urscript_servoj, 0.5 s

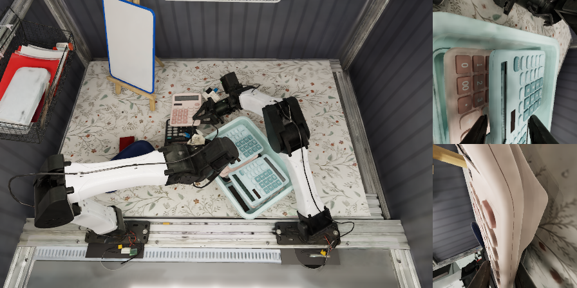R joints 26 142 106 -26 -60 37, 413 63 36, -19 88 -43, -3 -45 -89, 22. L joints -69 86 67 -34 -25 -102, 202 -37 168, 56 -37 -74, 45 -62 65, 42. Camera -126 -18 870, 46 1 -89, 1 -100 0
servoj([0.4523, 2.4821, 1.8465, -0.4563, -1.0539, 0.6428]) # right
rq_move(191) # right
servoj([-1.2117, 1.5053, 1.1630, -0.5880, -0.4294, -1.7739]) # left
rq_move(134) # left

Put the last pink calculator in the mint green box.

servoj([0.4528, 2.4549, 1.8463, -0.4920, -1.0392, 0.6496]) # right
rq_move(255) # right
servoj([-1.2439, 1.3515, 1.2472, -0.8768, -0.4509, -1.6206]) # left
rq_move(133) # left
